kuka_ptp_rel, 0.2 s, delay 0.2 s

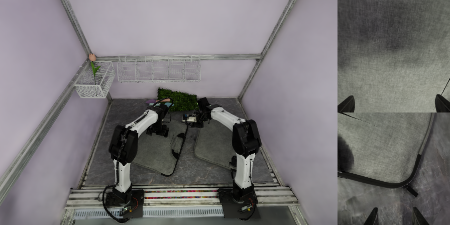R joints 21 118 92 -44 -18 -66, 431 -101 76, 21 41 -89, 98 -7 20, 35. L joints -31 112 92 -67 -1 -16, 340 131 84, 2 0 -100, -20 -98 0, 88. Camera -119 72 875, 64 -1 -77, -2 -100 0

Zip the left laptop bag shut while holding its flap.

R: PTP_REL {A1 -0.65, A2 3.35, A3 5.71, A4 -3.90, A5 0.03, A6 -5.85}
R: GRIP(34.2)
